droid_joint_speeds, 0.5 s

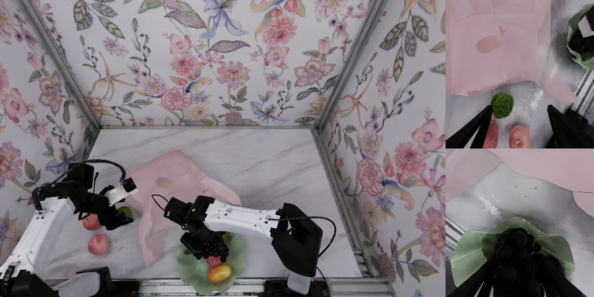R joints 66 102 76 -58 2 14, 146 10 80, 7 8 -99, 78 -63 1, 62. L joints 7 66 54 -65 27 60, 222 256 148, 25 -42 -87, -83 -55 3, 85. Camera -127 -62 884, 64 -1 -77, 0 -100 1

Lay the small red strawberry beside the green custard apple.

[0.03, 0.00, 0.49, -0.48, 0.03, 0.23, 0.45, 0.00, 0.00, 0.00, 0.00, 0.00, 0.00, 0.09]
